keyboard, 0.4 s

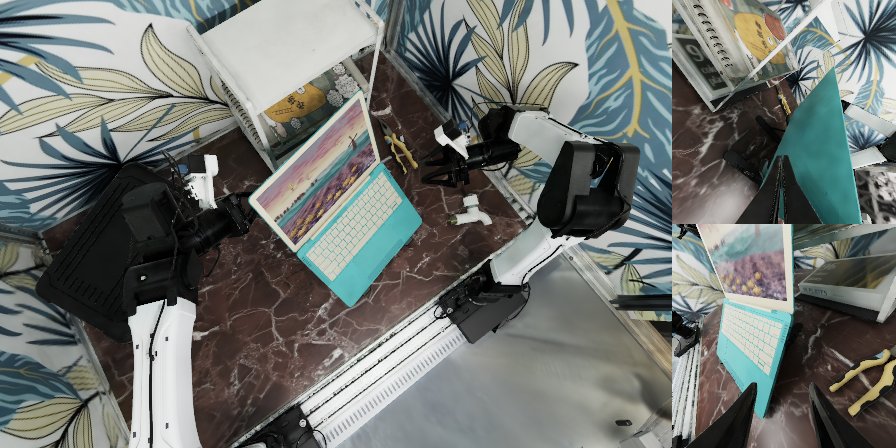R 229 687 313, -90 41 -13, 4 38 93, 56. L -130 546 195, 61 44 66, 66 -75 -11, 0. Camera 814, 2 97 25, 100 -2 0

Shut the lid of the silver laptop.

R> x1 L> d38 r16 s36
